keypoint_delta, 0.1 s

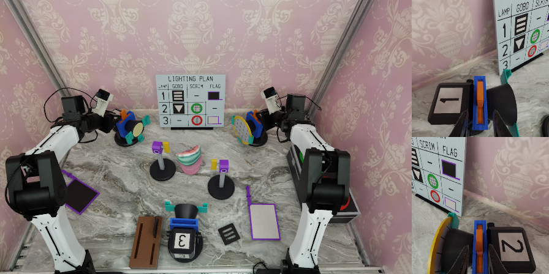R 224 700 693, -44 50 74, 86 2 50, 22. L -347 700 675, 42 51 75, 87 -1 -49, 28. Camera 879, 1 77 63, 100 -1 0

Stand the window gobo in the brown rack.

R500500500496499498504500502 L510509513493499504500497499
